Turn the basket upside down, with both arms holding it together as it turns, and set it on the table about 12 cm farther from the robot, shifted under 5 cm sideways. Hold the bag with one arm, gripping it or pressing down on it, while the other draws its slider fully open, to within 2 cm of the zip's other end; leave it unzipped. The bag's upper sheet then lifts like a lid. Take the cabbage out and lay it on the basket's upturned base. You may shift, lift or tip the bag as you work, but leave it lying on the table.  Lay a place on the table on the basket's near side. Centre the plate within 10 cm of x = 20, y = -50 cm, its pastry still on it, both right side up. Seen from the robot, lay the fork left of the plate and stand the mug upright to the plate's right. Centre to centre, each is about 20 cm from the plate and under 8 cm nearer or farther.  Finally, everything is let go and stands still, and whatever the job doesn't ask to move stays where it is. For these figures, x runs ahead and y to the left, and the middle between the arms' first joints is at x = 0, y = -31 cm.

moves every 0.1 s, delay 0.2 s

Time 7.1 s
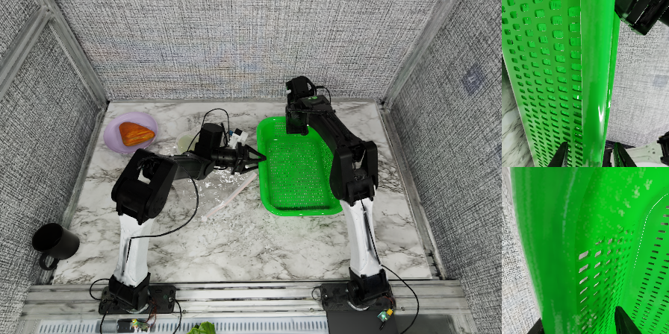C559 R541706421497588548505548413048 L515701375596527505527404501038

R500501500501499499462 L499501499500500501489
R500501500500499499462 L499501499500500501489
L499501499500500501489
R500499500501499499490 L499498499502500501490
R500498500502499499490 L499495499504500500490
R500495500503499499490 L499490498507500500490
R499492501505499499490 L499484498511499500490
R498488501506498499490 L498477496515499500490
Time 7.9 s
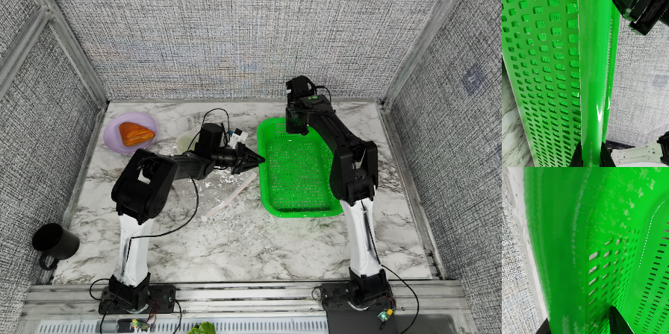C559 R541706421497588548504548413038 L515701375596526505526404500012

R497484503508498499490 L497469495520499499490
R497468505511497499490 L497462494527499498490
R497453506513497499490 L497455494533499498490
R497434503515497498490 L498449492539498497490
R498420501516497498490 L498446491544499497490
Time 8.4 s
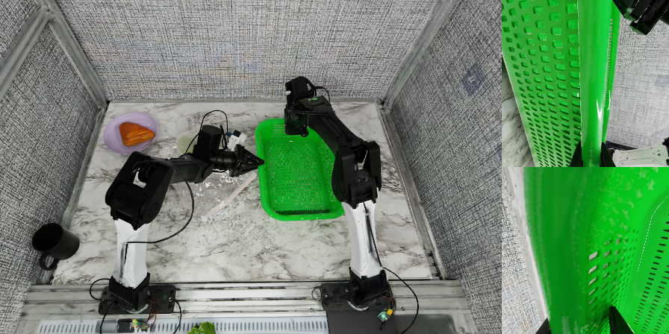C559 R539703419494587549505550413038 L514699372595529509529404498012

R498413497517496498464 L500445490546498497490
R497410494518495498465 L500446490548498497490
R496413490519495498467 L502449491548498497490
R495415487519494498469 L502451492547498498490
R495419485519493498470 L503455494546497500490
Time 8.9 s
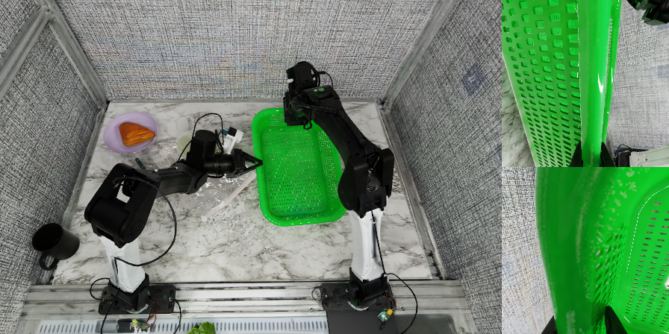C559 R535681414488582557509558419031 L512689366594527521532409474012

R494423481518493498472 L504458494545496501490
R496427479516492498473 L504461494543495503490
R497430476515492499475 L504464494541495505490
R500434473514491500476 L504463493539495507490
R501435471514490501477 L503461493538495509490
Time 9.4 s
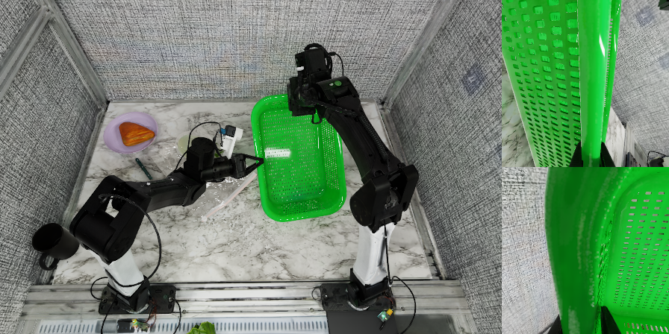C559 R533656406483572567513569429024 L512681364591521535538427444012

R504436468513490503479 L503464494537495511490
R507439465512490504480 L504468493534496511490
R510447463511489505481 L506473495531497512490
R512453463511489505482 L507477497529498512490
R517459465510490506482 L507480502529498514490
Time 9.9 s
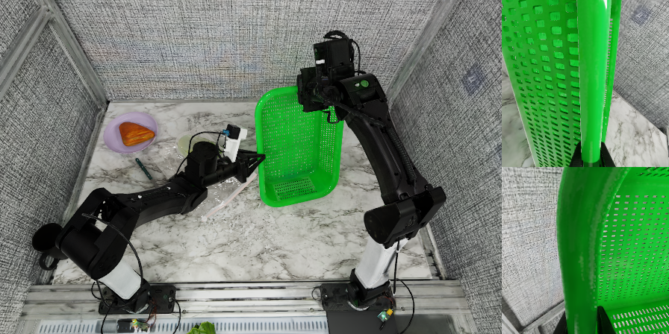C559 R535637395474565572514576437018 L513672363585517550552458426012

R518459468512490506483 L506479507528498515490
R521459472513490507490 L506477512528499515490
R522458474514491507490 L506477516527499515490
R523463478516492506490 L505479521527499515490
R525468481517494506490 L505483524526500515490
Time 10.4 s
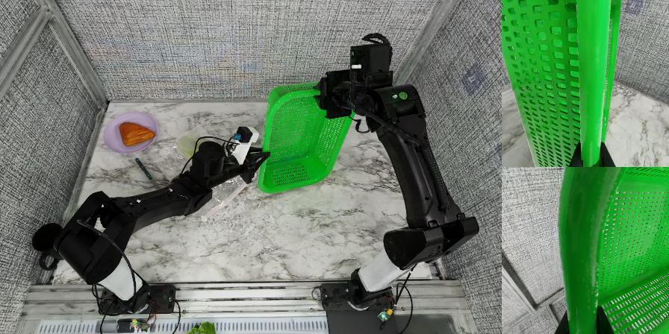C559 R544630385464560571509578439016 L516667364582516554556490418012

R525477483517495505490 L505488527526501516490
R524482484516496505490 L503491529527501516490
R522487486517497504490 L501493531527502516490
R521490487518497504490 L499494533527502515490
R520494488519498503490 L499496533526503515490
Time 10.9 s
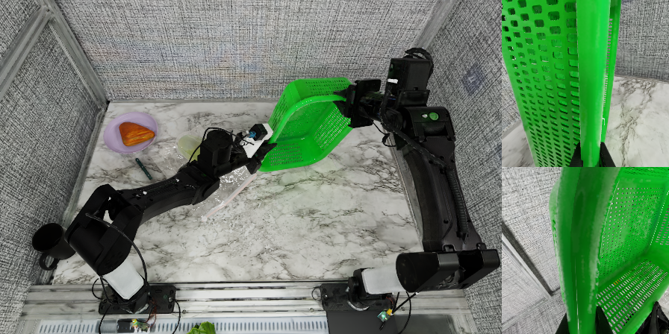C559 R556630379456551574500582443015 L520664370583516554551521417012

R519495488519499503490 L499496533526503515490
R517501489520499502490 L498500532526503515490
R516507490520500502490 L497503532525503514490
R515514490520500501490 L496508531525503514490
R514522489517500501490 L495511531526503515490
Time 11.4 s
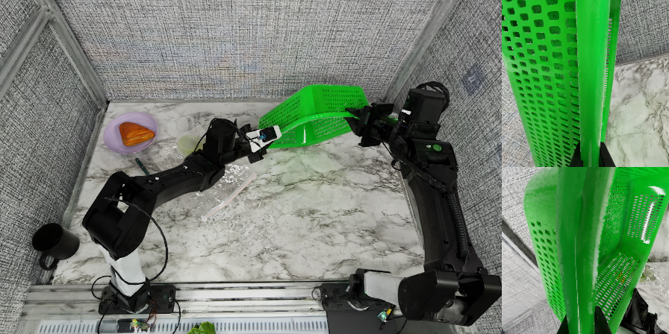C559 R564639374453540578489585449014 L523666378585517551536551422012

R510533487513499500490 L492518530528503515490
R507544485509499499490 L489524531530502514490
R504553483506499498490 L487528530531501514490
R503559482 L485530529532500513490
R502554484500501499490 L485526525528499512490
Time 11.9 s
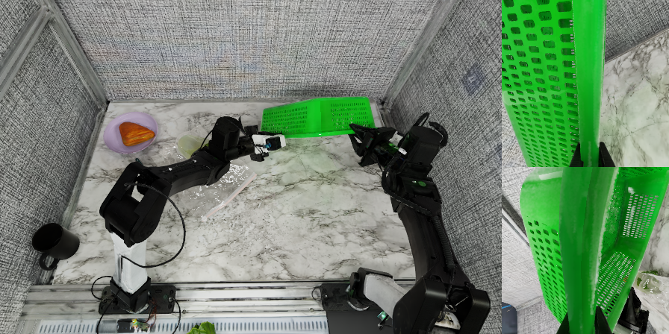C559 R569651371452522585485593467014 L527674382588517543520570431012

R501547487 L485522522524498510490
R501532490 L485513518518496507490
R501524493496501499490 L485508517515495506490
R501520494494501499490 L485505517513495505490
R501520494493501499490 L485505517512495505490
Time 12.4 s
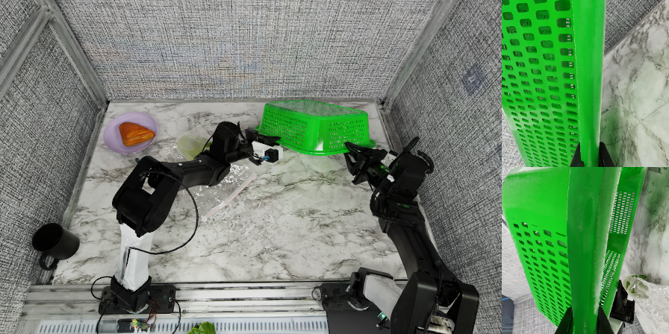C559 R569664367452517586485595473016 L527681384590516542511582445011

R501520494493501499490 L485504517512495505490
R502520494493501499490 L485504517512495505490
R501519495494501499490 L486504516512495505490
R502515496494501499490 L486502515511495504490
R502512497495501500490 L487500515510494504490
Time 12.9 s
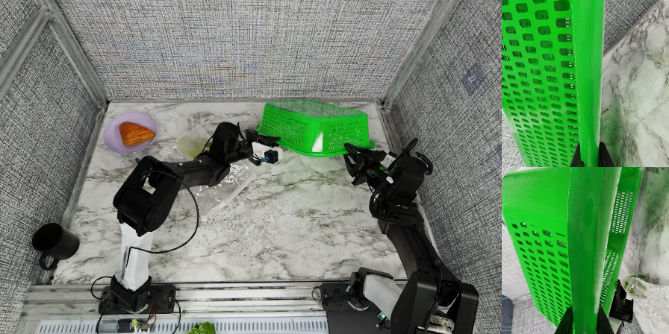C559 R569665367452517586485595473016 L527682385590516541510584446011

R503509498496501500490 L488499514508494503490
R503507498496502500490 L488498514508494503490
R503506499497502500490 L489498514507494503490
R503505499497502501490 L489497515507494503490
R503504500 L489497515507494502490
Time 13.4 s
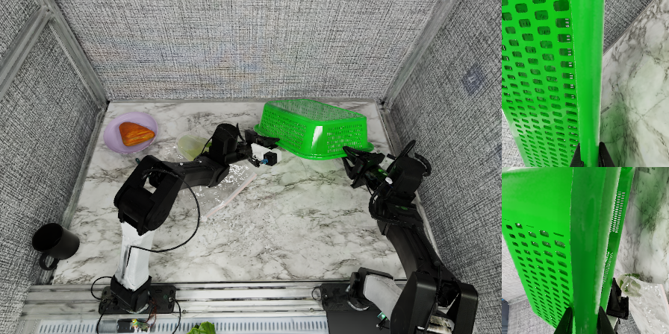C559 R569667366451520585487594470017 L526683385590516541509585449011

R503503500 L489497515507494502490
R503502500 L489496515506494502490
R503502501 L489496514506494502490
R503501501 L489496514506494502490
R503500501 L489495514506494501490
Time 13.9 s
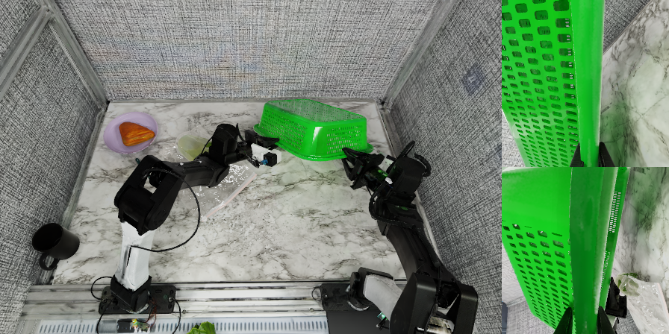C559 R569668365451522585486594468017 L526684385590516541508586450011

R502498502 L489495514505493501490
R502496502 L490494514504493501490
R502495503 L490494514504494500490
R502494503 L490493514504494500490
R502493503 L490493513503494500490
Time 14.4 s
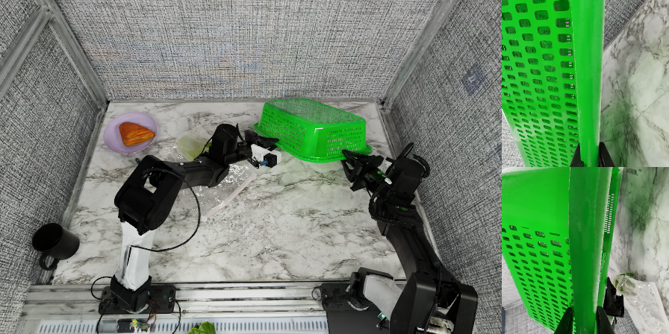C559 R569670365452524584486593466017 L526684385590516542507587451011

R501492503503500500490 L490493513503494499490
R501490503504500501486 L491493513503494499490
R500484504506500501489 L491492512502494498490
R500482505507500501489 L492491512501494498536
R500481505507500501489 L492491511501494498536
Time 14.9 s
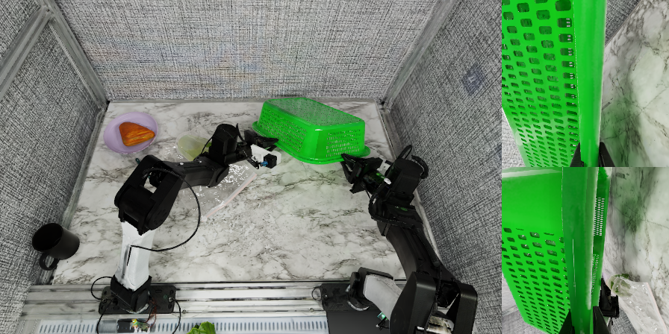C559 R569674364453528584487592462011 L526685385589517542505588453011

R499481505508499501490 L493491509499496497526
R496481505508498500490 L508493493496502496500
R495481504509497499490 L520495482495507496500
R495481504509497498490 L520495481496508496500
R495482504509496498490 L507493484497506497500
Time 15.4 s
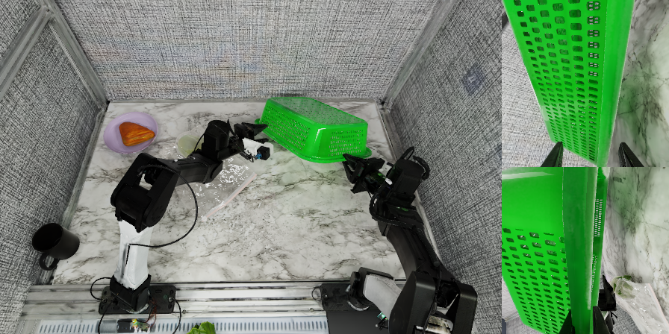C559 R571674365455528585483590461011 L518684393583516554509591459046

R495482504509497497490 L493491488498504498500
R496482504509497497490 L474485484
R497483503508497497490 L460475479
R496488501507497497490 L454459477502501498500
R496494500506497497490 L455449478503501497500
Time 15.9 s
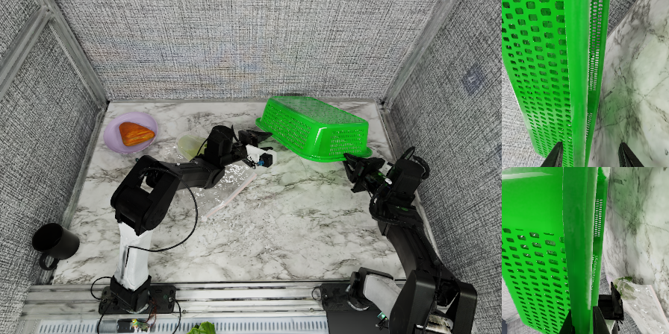C559 R571674365456528585482590461011 L521686387586518548508588453046

R495506496504496495490 L460450477
R494519493503496493490 L463458477498502500500
R492534490501495491490 L464472481492498502500
R491542490499495490490 L465483485487495502500
R491545494500495488490 L467499492480491502493
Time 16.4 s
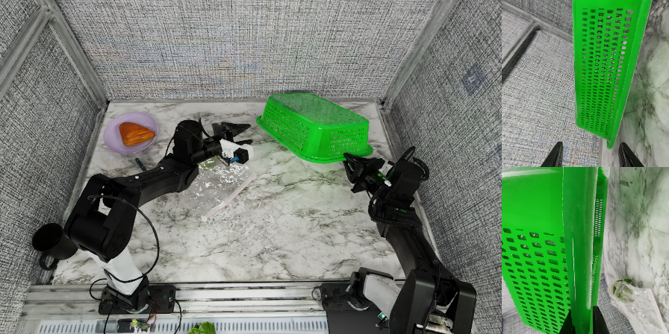C559 R571673365456525586486593465011 L504667380586511550513590458046

R491555496497495488490 L467511498475487502493
R492564498494496488490 L467521504470482502491
R492570497490497488490 L465522507469479502495
R493574496487498489490 L464518509469477501492
R495578493484500490490 L463511511470476501495
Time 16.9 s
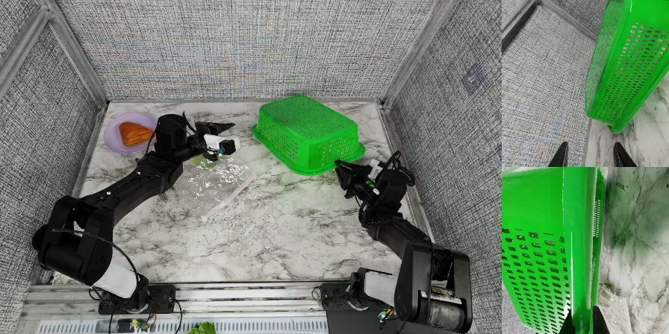C559 R568685366453524585505597476011 L492663377579523557519579442036

R497578490483501491490 L463507511471475500492
R498572489484501492490 L463507509471475500495
R500570485482501493490 L463510507471475500492
R502570483480502494490 L462513506470475501495
R502565480478503495490 L462516506469475501492
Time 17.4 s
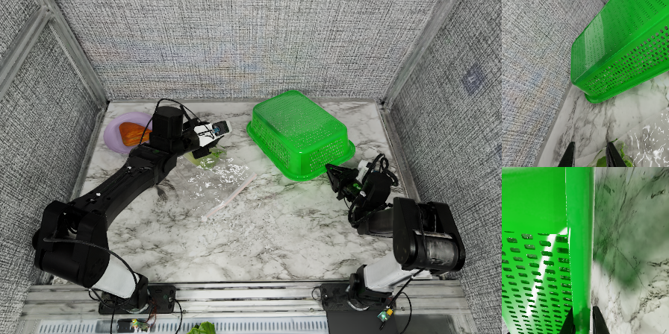C559 R565698371453526584516597480011 L480668382562544565538556426024

R502564478477503495490 L462521506468475501495
R503559477477504496490 L462525504466476502492
R504559477476504496490 L462526502466476502495
R504558476475504496514 L462524500466476502495
R504558476475504496512 L462523498467476501500
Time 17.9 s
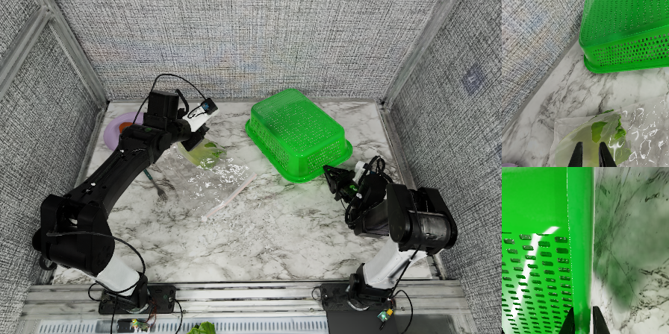C559 R565702372453525585519597482011 L469670387544564563560531426012

R506556472473504495510 L465521495469478501500
R506540471477502495500 L467520493470480501500
R507521469478499492500 L474517490476484502495
R500500500500500500500 L500500500500500500495
R500500500500500500500 L500500500500500500500
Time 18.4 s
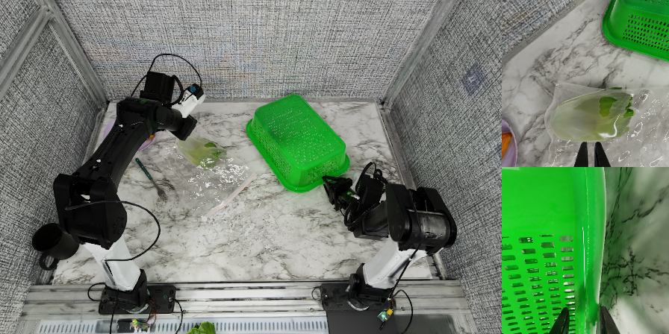C559 R566715367458544579523590462023 L458675391530582549578508439003

R500507501 L500497501
R502501497 L498491501
R501498498 L498493501
R501501497 L498494500
R501502497497501501500 L499496499
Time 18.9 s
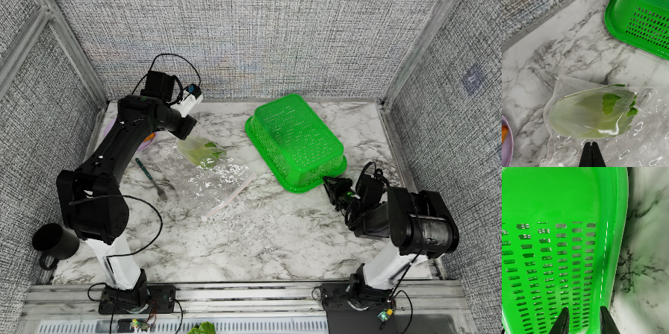C559 R567714367459544580525590463023 L457676392529583547580506441000

R501502497497501502500 L499499498
R501503497497501502500 L499501497
R500505496496501502500 L500501497
R499505496497500501500 L500500499
R499504497
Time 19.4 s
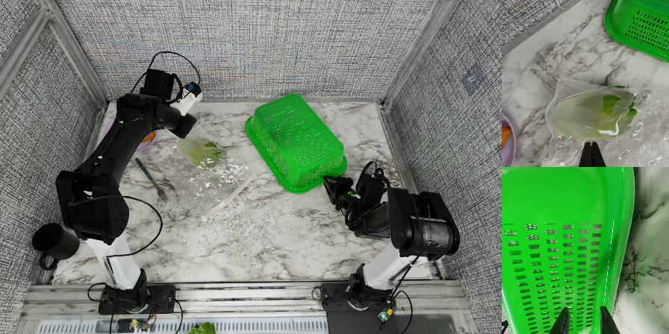C559 R567713367459544580525590464023 L457675392529583548580506441000

R500502498
hold
hold
hold
hold
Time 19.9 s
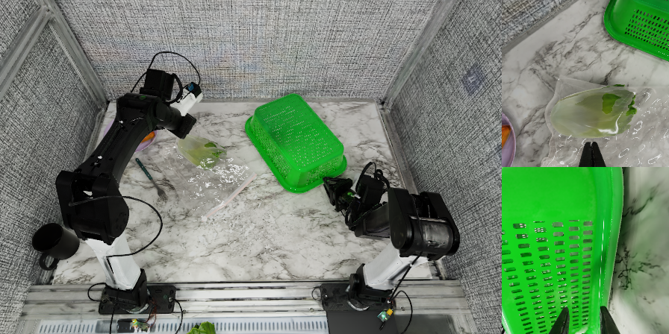C559 R567715366459545579524589461023 L457675392529583547580506440000

R501500496497500500500
R503500493494500499500
R505493486489497495500
R507488481485494490500
R502471481483487479500
R496461480481480470500
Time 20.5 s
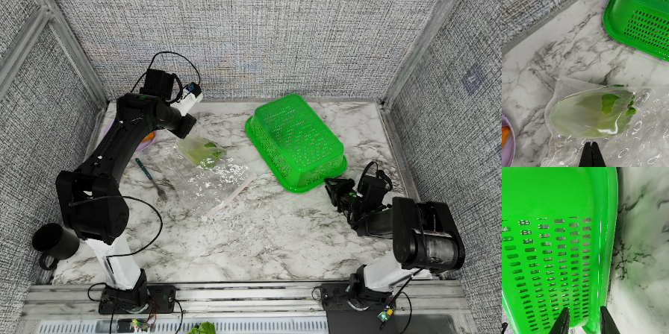C559 R568712364460550577526587458023 L457675392529583547580506440000

R487464474480476464500
R481474465479473462500
R469493457482470463500
R462502457488469464500
R447509460498465468505
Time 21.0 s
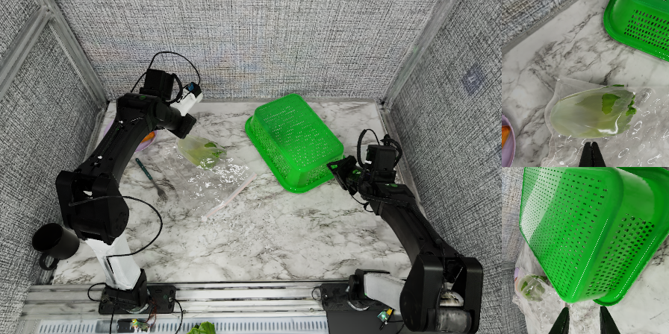C559 R565689364464564567559572463023 L457675392529583547580506440000

R438508467507463472505
R433506475514463475505
R431506480517463478500
R430507485519463479505
R428508489520463480500
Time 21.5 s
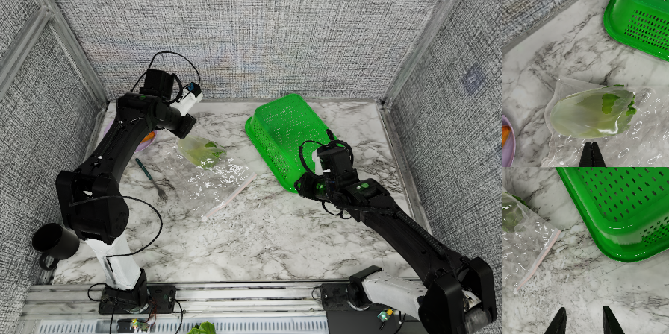C559 R537690346460579548591542506028 L457675392529583547580506440000

R426506491521464481505
R422499494523465484500
R424498498521471489500 L499504499499499500500
R428503498518477492500 L497508498
R437513499513486495500 L491526493494497501500
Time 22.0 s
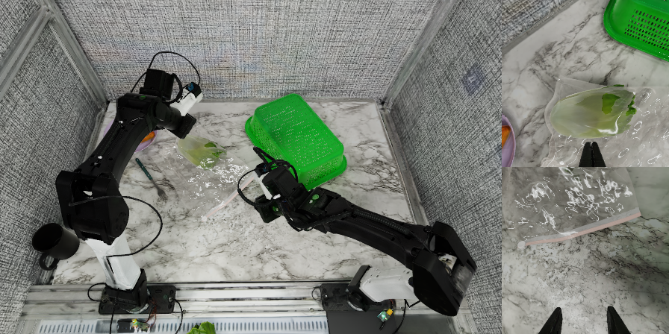C559 R510696336456580540582518554035 L457675392529583547580506440000

R441519498510492497500 L485545488489495502500
R444522499507497499500 L485553486488495502500
R443523499506500501500 L489552489491495501500
R448522501505502503500 L494544493495497501500
R453522503504503503500 L497537495498498500500
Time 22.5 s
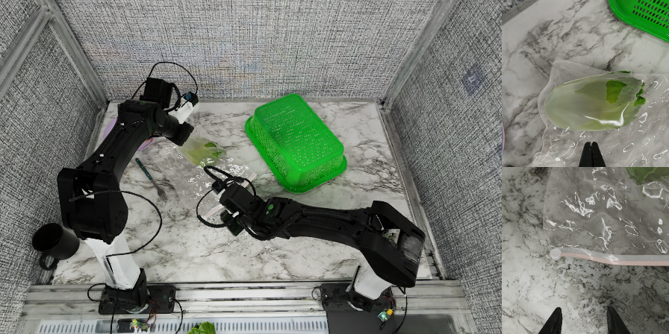C559 R485705331454580539567502574035 L454685389527587541581502442000

R465519508503504503500 L498529497
R473516511503504503500 L498525496
R481511510503503503500 L498519496
R485507508503503503500 L498514496
R488504506503502502500 L498509497
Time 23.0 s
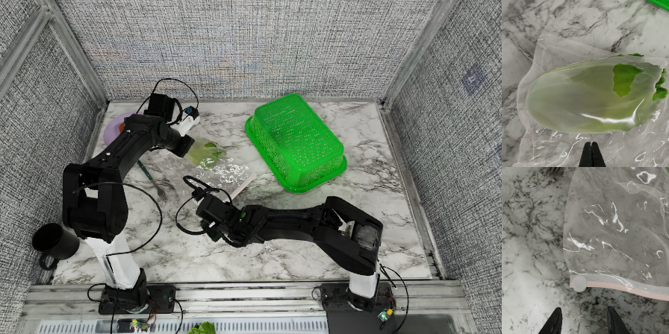C559 R472714331454579541568501574035 L453697387526588538582500443000

R490501506502502502500 L498509495
R491501505502502501500 L498509493
R492501504 L497509492498498501500
R492502504 L497509492497498501500
R493503503 L497509492497498501500
